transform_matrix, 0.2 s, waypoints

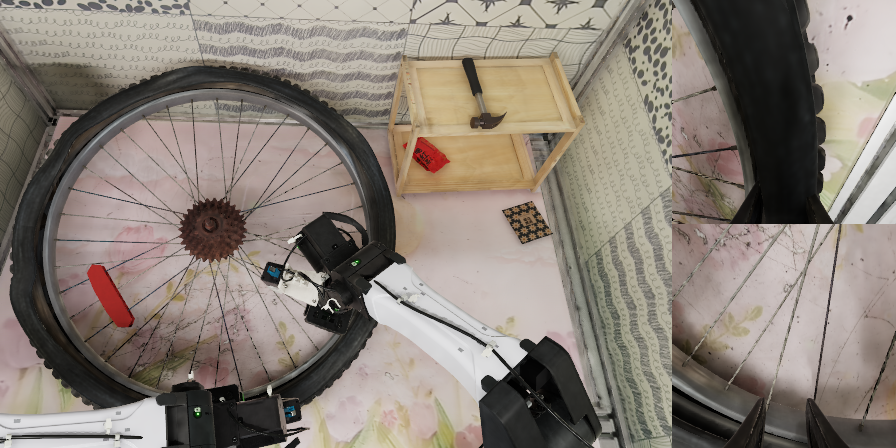R 269 -59 103, 15 23 -96, 96 -28 8, 31. L 96 80 60, 24 -1 -97, -95 -20 -24, 29. Camera 5 -56 881, 48 -3 -88, 2 -100 4
right matrix: 0.251 0.956 0.149 0.269 0.933 -0.280 0.225 -0.059 0.257 0.083 -0.963 0.103; gripper: 0.031
left matrix: 0.188 -0.952 0.242 0.096 -0.981 -0.195 -0.008 0.080 0.055 -0.236 -0.970 0.060; gripper: 0.029

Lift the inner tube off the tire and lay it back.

right matrix: 0.313 0.911 0.270 0.290 0.913 -0.366 0.179 -0.069 0.262 0.190 -0.946 0.111; gripper: 0.032
left matrix: 0.188 -0.952 0.242 0.096 -0.981 -0.196 -0.008 0.080 0.055 -0.236 -0.970 0.060; gripper: 0.023
